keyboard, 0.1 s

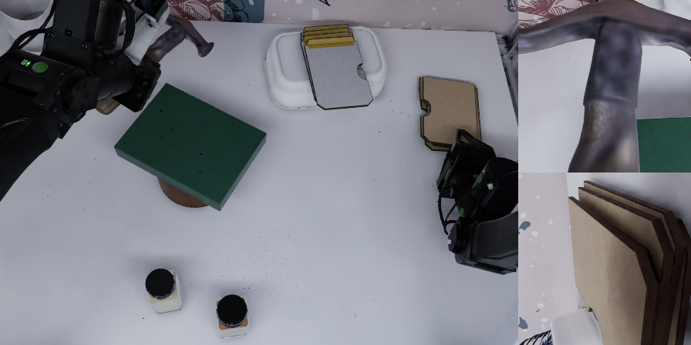R 397 786 464, 9 33 94, -5 94 -33, 47. L -147 589 470, 20 71 68, 85 22 -48, 31. Camera 833, 4 89 45, 100 -4 0

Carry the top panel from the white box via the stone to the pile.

R> a8 r10 s7 i1 q1 x1 L> x30
